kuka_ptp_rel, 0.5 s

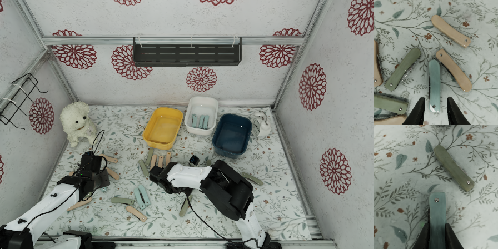R joints 55 118 75 -57 38 96, 278 -78 33, 48 -42 -77, -62 -79 4, 22. L joints -8 66 31 -26 -16 -22, 266 309 69, 51 17 -84, 31 -95 -1, 28. Camera -130 -62 893, 64 0 -77, 0 -100 0

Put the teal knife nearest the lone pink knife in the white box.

R: PTP_REL {A1 -17.20, A2 4.84, A3 12.69, A4 12.51, A5 -5.39, A6 -33.40}
R: GRIP(0.0)
L: GRIP(27.0)
